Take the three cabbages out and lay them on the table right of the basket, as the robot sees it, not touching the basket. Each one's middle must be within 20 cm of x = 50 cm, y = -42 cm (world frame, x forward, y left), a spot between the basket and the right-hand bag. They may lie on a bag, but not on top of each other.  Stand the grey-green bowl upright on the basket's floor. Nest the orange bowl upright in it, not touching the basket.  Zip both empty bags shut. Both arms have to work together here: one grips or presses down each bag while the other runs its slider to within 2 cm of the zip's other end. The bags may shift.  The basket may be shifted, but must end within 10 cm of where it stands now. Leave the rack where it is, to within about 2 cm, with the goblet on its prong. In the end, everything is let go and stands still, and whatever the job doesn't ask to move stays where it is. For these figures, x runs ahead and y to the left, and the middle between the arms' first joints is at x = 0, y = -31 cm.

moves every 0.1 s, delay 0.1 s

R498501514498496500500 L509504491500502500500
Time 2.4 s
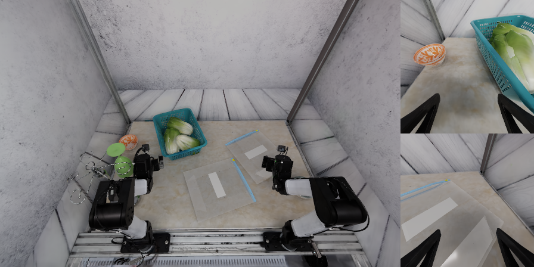C549 R606696382528545585596490474097 L432695381483546587598505517096

R497501528496492501500 L518507482500504500500
R495501542495487501500 L531508478501506499500
R494500547495485501500 L537500482504506499500
R492502545493483500500 L538494487506505499500
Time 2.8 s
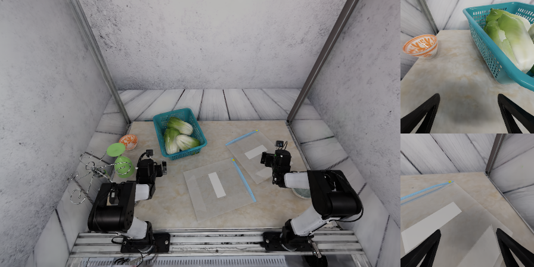C549 R605696393521547586598490482097 L441701374489551586599505509096

R491505531493486500500 L525492493507502499500
R491506530493486500460 L525492497506501499500
R492508532492485500460 L530492500506501499500
R493508540492484501478 L540493500505503498500
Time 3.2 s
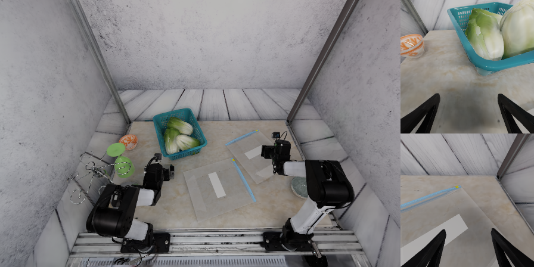C549 R603697405510552585599490494058 L452701371495548587600505502096

R494506531493487501500 L529496500504501498500
R492507529493486501500 L527496503504500498500
R491509530492485500500 L530495506504500498500
R492510538491484500500 L540494507505502498500
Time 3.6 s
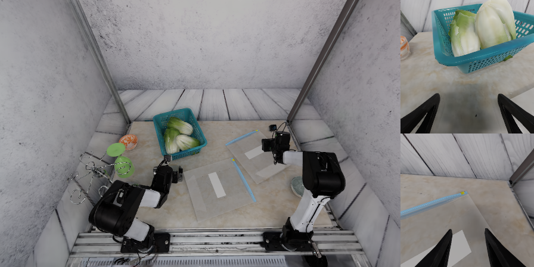C549 R601697419498556583599491509057 L466703370502549587600505495096

R494509529493487500500 L531491508505500498500
R494510527492486501500 L530491508505500497500
R493512528491485501500 L532491509505500497500
R493512537491484501500 L541494508504502497500
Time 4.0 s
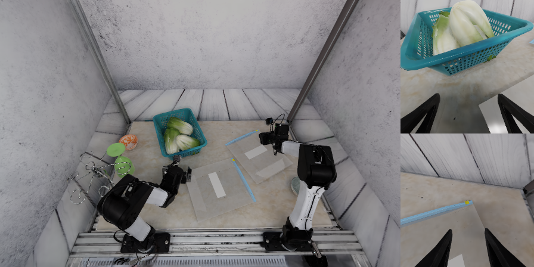C549 R600698432488560579597492521057 L477702371507547588599505490096

R494512526492487501500 L532494507504501498500
R492514523490486501500 L532494507504501497500
R492517524489485502500 L533495507504501498500
R493516533490484502500 L542496507504503497500
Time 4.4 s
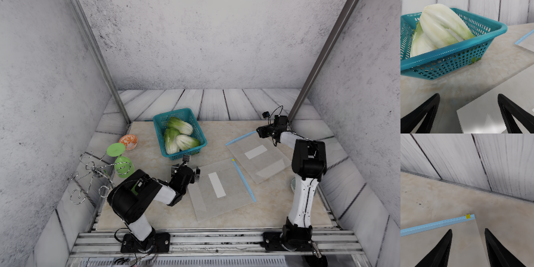C549 R598698445479563575594493533057 L489703372512546588599504485096

R494517521490486502500 L534494506503502497500
R494522511489487502500 L533494506503501497500
R493524506489488502500 L535495507503501498500
R493524510490488502500 L543500506502503499500
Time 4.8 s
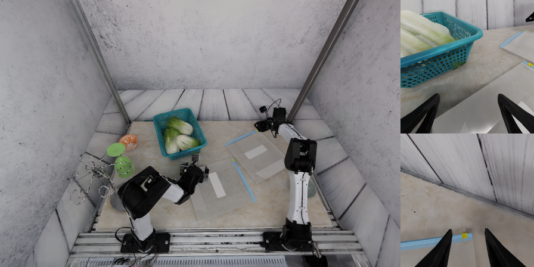C549 R597700454471566569590494543057 L502701373517543589598502480096

R495523504491490502500 L533502504
R496521495491493502500 L531502503501502500500
R497518487491495502500 L533502504501502500500
R498512490494497502500 L541503505501504500500
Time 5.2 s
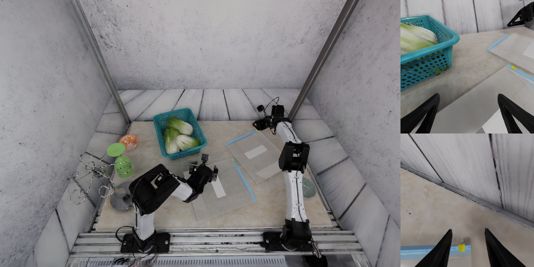C549 R596704455467569564588497548057 L514702375522542588597502475096

R499507494497498502500 L533503503
R500506496498498502500 L532503503500503500500
R500505497 L535504503500503501500
R500505498 L542505504500504500500
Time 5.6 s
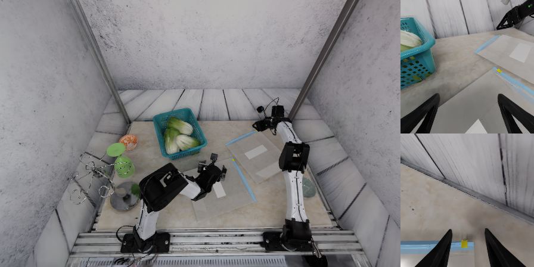C549 R596705454465570562587499549057 L526701376528541587595501469096

R500504499 L534505502500503501500
R499502500 L533505502500503501500
L535506503500504501500
L543506504500505501500
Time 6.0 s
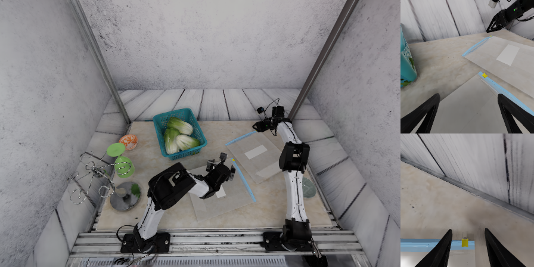C549 R596706453465571562587500550057 L537702377532539586594500465096

L535506501500504501500
L535507500499505502500
L537508500499505502500
L545508502500506502500
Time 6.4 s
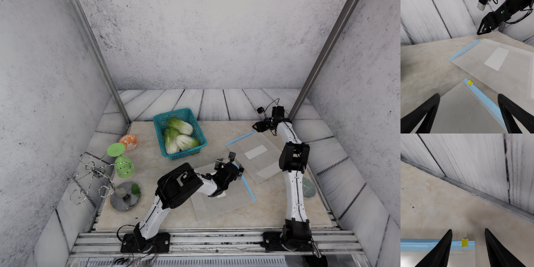C549 R596706453465571562587500550057 L549701379536538585592499461096

L537509499499506502500
L537510498499507502500
L538510499499507503500
L546509501500508502500
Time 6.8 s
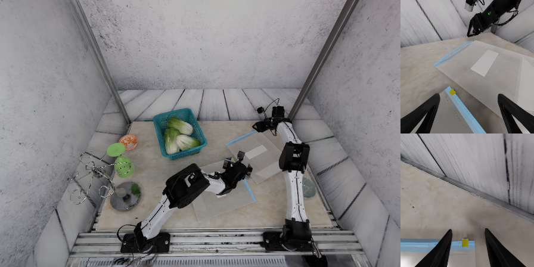C549 R596706453465570562587500550057 L559702380540538584590499457096

L537510498500507503500
L537511497500507503500
L539512498499507504500
L546511500500508503500
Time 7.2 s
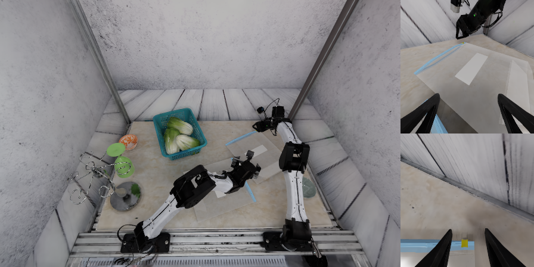C549 R596706454465570562587500550057 L573702382545536582588499452096

L537511498500507503500
L536514497499508504500
L538516499499508504500
L545516501500508503500
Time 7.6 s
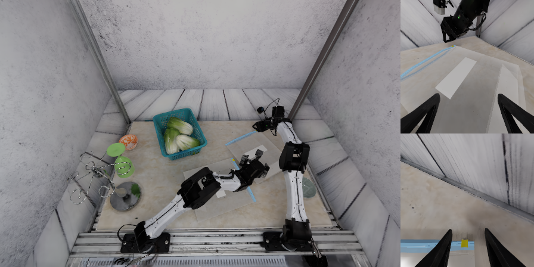C549 R596706454465570562587500550057 L586702384551534579585498447096

L534516498499507504500
L526527495499507505500
L521535495499506505500
L517538497499505504500
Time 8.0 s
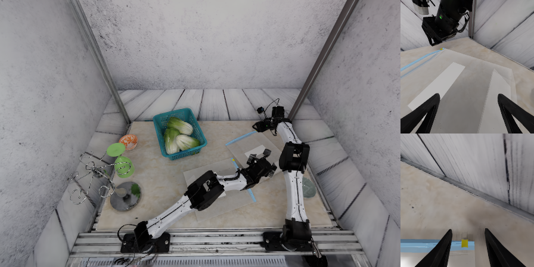C549 R596706454465570562587500550057 L594706385554534577582498443096

L510539496499504504500
L505528494499503504500
L505514495500503502500
L505505496
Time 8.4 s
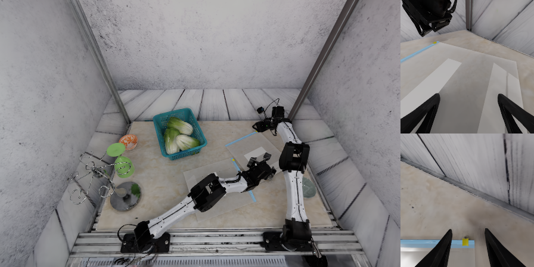C549 R596706454465570562587500550057 L595713384554537576581500442096

L505505496
L503513494499502503500
L502519494498502504500
L500523493497502505500
L499526492497502506500
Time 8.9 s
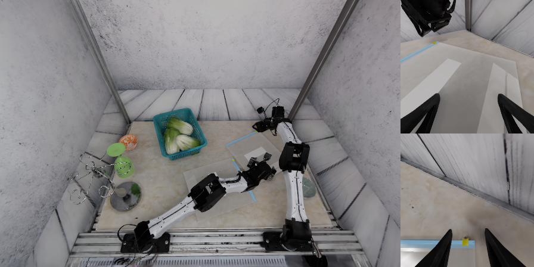C549 R596706454465570562587500550057 L595713384554537576581500442096

L498529492496502507500
L497532491496502508500
L497534491496502508500
L496537491495502509500
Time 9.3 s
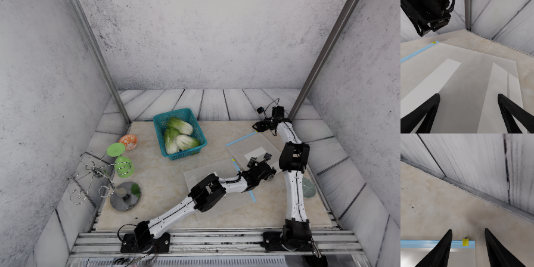C549 R596706454465570562587500550057 L595713384554537575581501441096

L495540490495502509500
L495540490494502509500
L495540490494502509500
L495540490494502509500
L495540490494502509500
L495540490495502509500
L495539490495502509500
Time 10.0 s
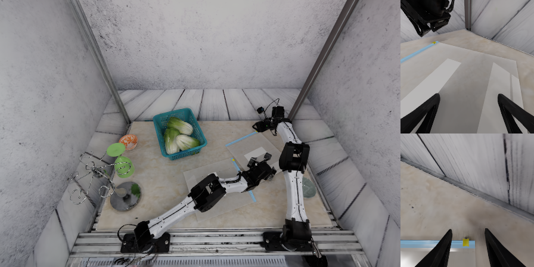C549 R596706454465570562587500550057 L595713384554537575581501441096

L494539490494502509500
L493539490494502509500
L493538490494502509500
R501502499500500500478 L493538490494502509500
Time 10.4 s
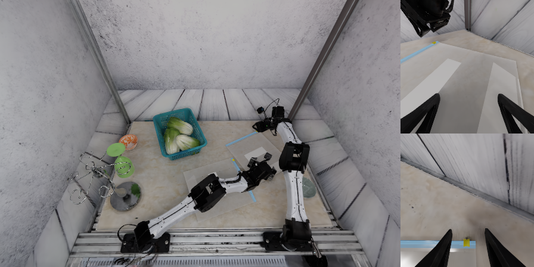C549 R596706454465570562587500550057 L595713384554537575581501441096

R501504497500500500478 L493539490495502509500
R501503497500500500487 L493539490495502509500
R502497499 L493538490494502509500
R503486502505500499500 L493538490494502509500
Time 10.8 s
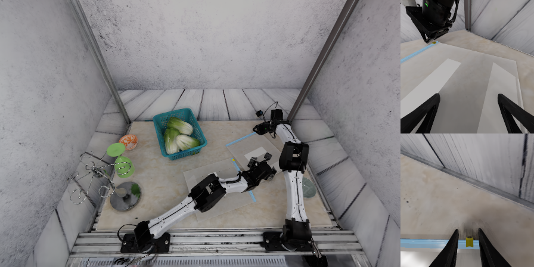C549 R596714451464573558587503550035 L595713384554537575581501441096

R504484503506500499500 L493538490494502509500
R505483502505500499500 L493539490494502509500
R506484502505500499500 L493538490495502509500
R506486501505500499500 L493538490494502509500
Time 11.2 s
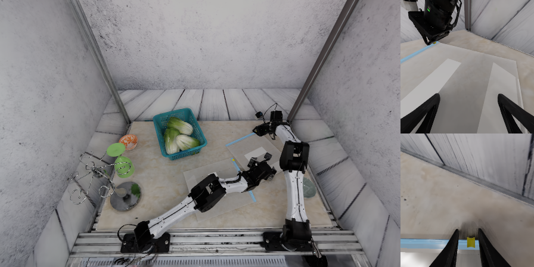C549 R596714451464573559587502550035 L595713384554537575581501441096

R506488500504500499500 L493539490494502509500
R507491499503500499500 L493539490494502509500
R506492499 L494539490494502509500
R506494499 L494539490495502509500
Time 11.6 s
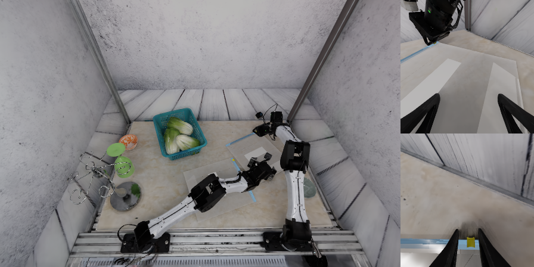C549 R596714450465571560587501550035 L595713384554537575581501441096

R506497499 L493538490494502509500
R500500500500500500500 L493538490494502509500
R500500500 L493539490494502509500
L493539490494502509500
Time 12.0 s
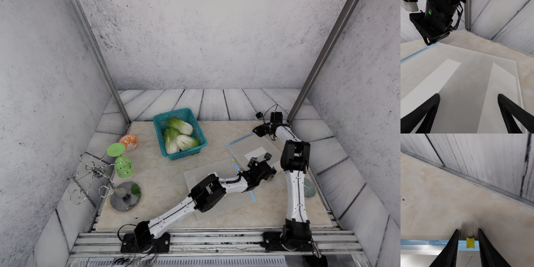C549 R596714451465571561587500550035 L595713384554537575581501441096

L493539490494502509500
R501498500 L493538490494502509500
R501497500 L493539490494502509500
R501497499 L493539490495502509500
R501499500 L493539490495502509500
L493539490494502509500
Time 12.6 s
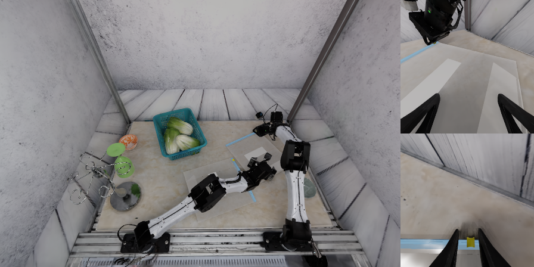C549 R596714450465571561587501550035 L595713384554537575581501441096

L493539490494502509500
L493538490494502509500
L493539490494502509500
L493539490494502509500
L493539490494502509500
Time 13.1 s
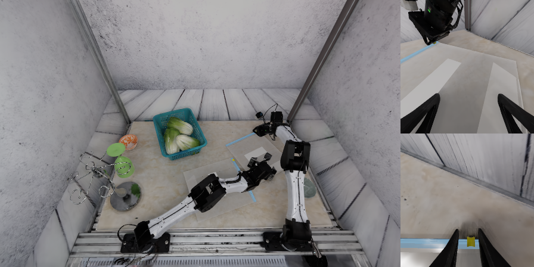C549 R596714451465571561587501550035 L595713384554537575581501441096

L493539490494502509500
L493539490494502509500
L493539490495502509500
R502501497501500500494 L493539490495502510500
R503500494501500500494 L493539490495502510500
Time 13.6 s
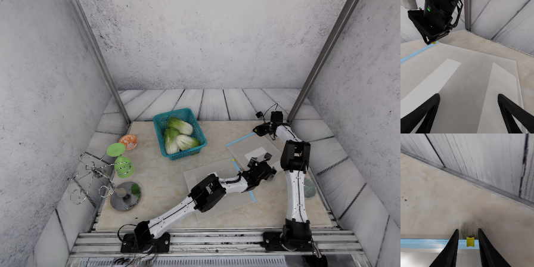C549 R596714451465571561587500550031 L595713384554537575581501441096

R503501495 L493538490495502510500
R502498496 L493539490495502510500
R502498496499500500478 L493539490495502510500
R502498496499500500478 L493538490495502510500
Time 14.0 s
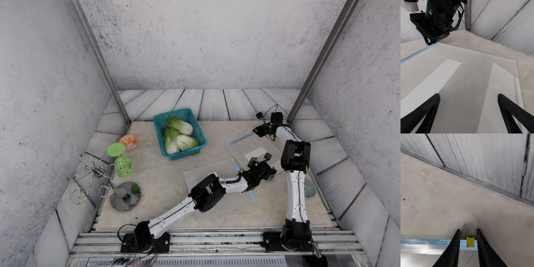C549 R596714451464570562587500550015 L596713384555536575581501441096

R503498496499500499490 L493537490495502510500
R501499495 L493537491495502509500
R501499495 L493537491495502509500
R501499495 L493537491495502509500
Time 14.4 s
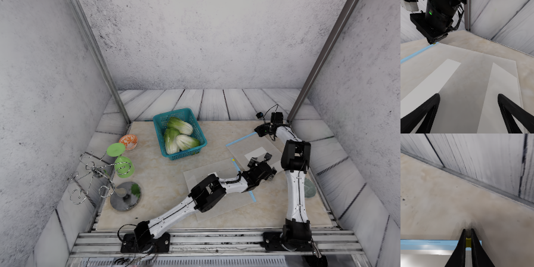C549 R596714451465570562587500550011 L596713384555536575581501441096

R498498493 L493537491495502510500
R495498492 L493537491495501510500
R485497488 L492537492495501510500
R475496486 L491537494495501510500
R465496482500500501500 L489537496495501510500
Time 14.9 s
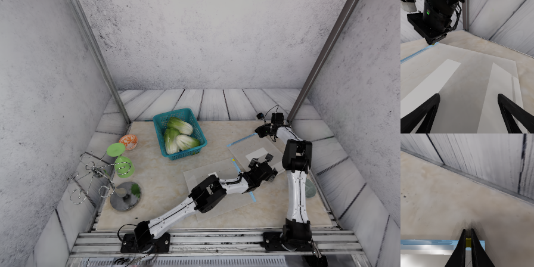C549 R596714446467571562588499548011 L598713382556536574579501439096

R453496481 L487537499495500510500
R455496486 L486537500495499510500
R452496487 L485537501495499510500
R452496485 L485537501495499509500
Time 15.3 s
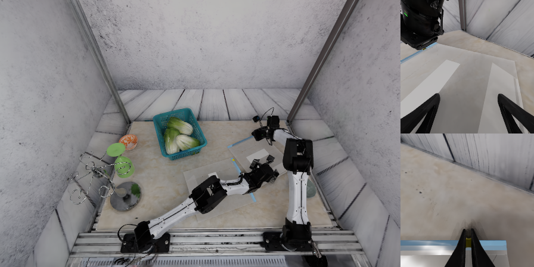C549 R586714441467572562587498549011 L598713381557536574579501439096

R460496487 L485537501495499509500
R456496485 L485537501495499509500
R454496484 L485538501495499510500
R460495486501501503500 L485538501495499510500
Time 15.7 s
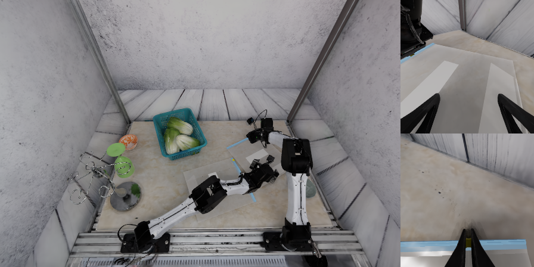C549 R578714436467571562587497550011 L598713381557536574579501438096

R456496485501501503500 L485538501495499510500
R454495483500501503500 L485537501495499509500
R461495486500502504500 L485537501495499509500
R457495485500501504500 L485537501495499509500
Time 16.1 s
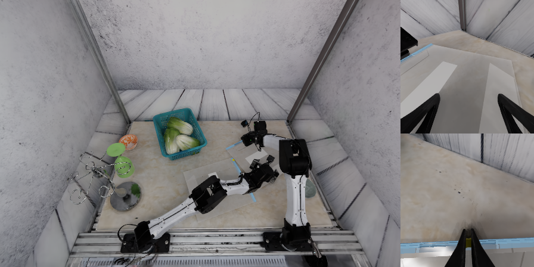C549 R568714431467572561586496550011 L598713381557536574579501438096

R455495484501502504500 L485538501495499510500
R460495486501502504500 L485538501495499510500
R456495484501502504500 L485538501495499510500
R455495484501502505500 L485537501495499510500
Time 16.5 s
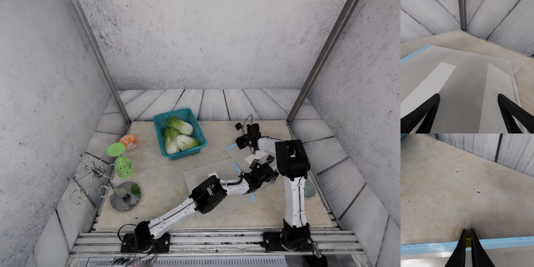C549 R558714425468572561586496550011 L598713381557536574579501439096

R459495487501502505500 L485537501495499509500
R459494488501502505500 L485537501495499509500
R462494489501502505500 L485537501495499509500
R463494489501501506500 L485538500495499510500
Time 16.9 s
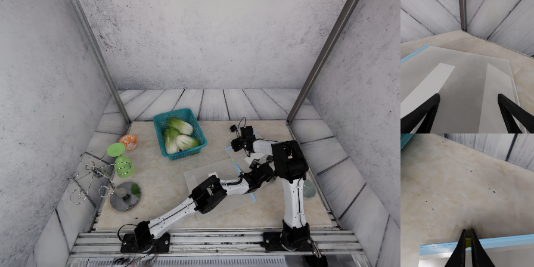C549 R552714421469573561587495550011 L598713381557536574579501439096

R464494490501501506500 L485538500495499510500
R467494492502501506500 L485538500495499510500
R469494494502501506500 L485538501495499510500
R470494494502500506500 L485538501495499510500
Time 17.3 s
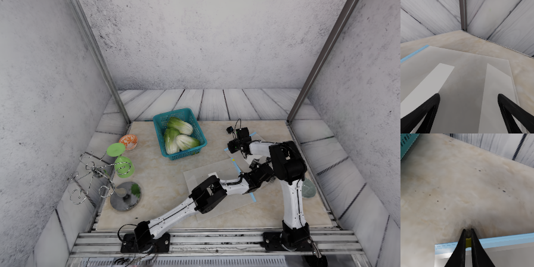C549 R547714418470573561587495549011 L598713381556536574579502439096

R471494495502500506500 L485537501495499509500
R471494495502500506500 L485537501495499509500
R471494495502500506500 L485537501495499509500
R472493495502500506500 L485538500495499510500
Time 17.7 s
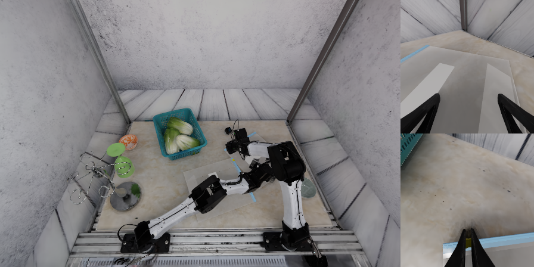C549 R544714417470573561587495549011 L598713382556536574579501439096

R475494496502500506500 L485538500495499510500
R478494498502499506500 L485538500495499510500
R480493499502499506500 L486538500495499510500
R480493499502499506500 L486537500495499510500
